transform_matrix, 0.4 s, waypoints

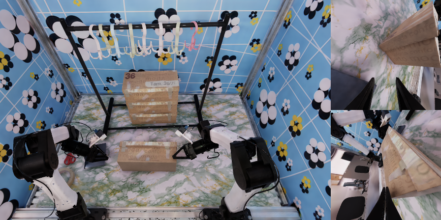R 220 -91 143, -25 91 -32, 52 -16 -84, 0. L 256 259 62, -2 -76 -65, -61 -51 61, 43. Camera -118 -51 879, 64 1 -77, 0 -100 -1
right matrix: 0.819 0.519 -0.246 0.220 0.375 -0.158 0.913 -0.091 0.435 -0.840 -0.324 0.143; gripper: 0.000
left matrix: 0.789 -0.614 -0.018 0.256 -0.412 -0.507 -0.758 0.259 0.456 0.606 -0.652 0.062; gripper: 0.043

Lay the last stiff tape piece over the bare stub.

right matrix: 0.810 0.536 -0.237 0.219 0.377 -0.167 0.911 -0.092 0.449 -0.828 -0.337 0.125
left matrix: 0.888 -0.388 0.246 0.288 -0.216 -0.825 -0.522 0.310 0.406 0.410 -0.817 0.061; gripper: 0.044
